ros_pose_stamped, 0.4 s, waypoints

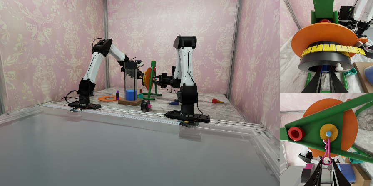R 319 -45 152, 29 96 0, -2 1 -100, 23. L 396 53 153, -7 -93 -36, -100 8 -2, 16. Camera -796 -343 273, 92 33 -19, 34 -94 0
right_pose: {position: {x: 0.3192, y: -0.0451, z: 0.1519}, orientation: {x: -0.697, y: 0.112, z: -0.097, w: 0.702}}
right_gripper: {position: 0.0229}
left_pose: {position: {x: 0.3963, y: 0.0530, z: 0.1531}, orientation: {x: 0.555, y: -0.610, z: 0.388, w: 0.412}}
left_gripper: {position: 0.0162}

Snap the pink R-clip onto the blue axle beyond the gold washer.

right_pose: {position: {x: 0.3208, y: -0.0460, z: 0.1498}, orientation: {x: -0.700, y: 0.117, z: -0.101, w: 0.697}}
right_gripper: {position: 0.0000}
left_pose: {position: {x: 0.3963, y: 0.0529, z: 0.1531}, orientation: {x: 0.554, y: -0.610, z: 0.389, w: 0.412}}
left_gripper: {position: 0.0000}
